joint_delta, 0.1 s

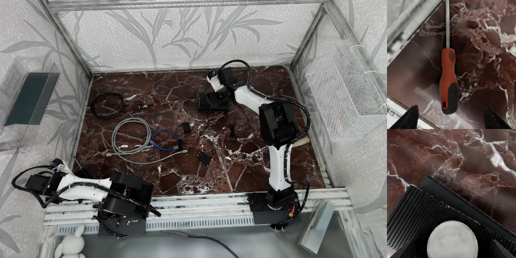R joints 20 122 90 -23 -5 -8, 497 -104 67, 49 28 -82, 49 -87 0, 74. L joints 77 53 33 -54 23 34, 102 459 85, 43 16 -89, 61 -78 15, 64. Camera -144 20 939, 47 -1 -88, -4 -100 -1

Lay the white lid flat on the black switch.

R495449511413496481501 L500500500500500500499
